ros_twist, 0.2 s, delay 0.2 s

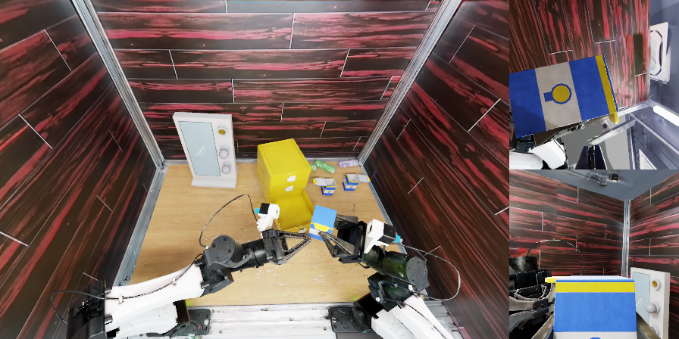R 155 -124 410, 36 83 44, 91 -41 4, 49. L 120 -64 409, 13 -94 32, -17 30 94, 0. Camera -76 60 882, 66 -2 -75, -2 -100 1

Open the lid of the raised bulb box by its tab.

right_twist: {linear: {x: 0.002, y: 0.000, z: -0.001}, angular: {x: 0.00, y: 0.00, z: 0.00}}
right_gripper: {position: 0.047}
left_twist: {linear: {x: 0.001, y: -0.005, z: 0.001}, angular: {x: 0.00, y: 0.00, z: 0.00}}
left_gripper: {position: 0.000}
